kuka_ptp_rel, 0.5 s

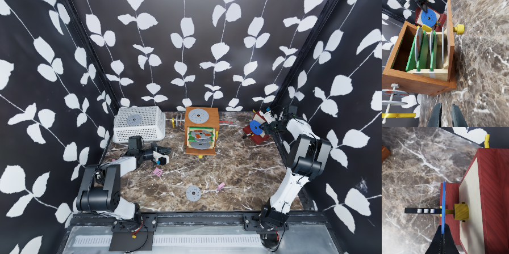R joints -20 114 92 -38 -30 -42, 483 -388 133, 57 34 -75, 50 -87 -1, 3. L joints 1 86 35 9 59 98, 319 165 126, 39 -86 -33, -59 4 -81, 13. Camera -122 56 856, 64 -1 -77, -1 -100 1

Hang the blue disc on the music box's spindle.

R: PTP_REL {A1 -0.07, A2 0.37, A3 0.61, A4 -0.28, A5 -0.03, A6 -0.09}
R: GRIP(0.0)
L: GRIP(12.6)
